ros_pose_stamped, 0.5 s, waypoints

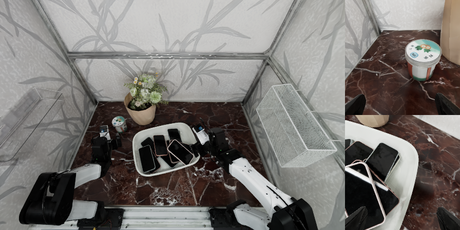R 322 -161 149, 66 35 -67, 55 -83 9, 88. L 378 338 105, 89 25 -37, 22 -97 -11, 88. Camera -60 -28 847, 62 0 -78, 0 -100 0
right_pose: {position: {x: 0.3219, y: -0.1615, z: 0.1490}, orientation: {x: -0.869, y: -0.279, z: -0.402, w: 0.075}}
right_gripper: {position: 0.0882}
left_pose: {position: {x: 0.3783, y: 0.3376, z: 0.1049}, orientation: {x: -0.826, y: -0.061, z: -0.550, w: 0.109}}
left_gripper: {position: 0.0882}

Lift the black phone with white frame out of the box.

right_pose: {position: {x: 0.2792, y: -0.0897, z: 0.1381}, orientation: {x: -0.847, y: -0.444, z: -0.279, w: 0.089}}
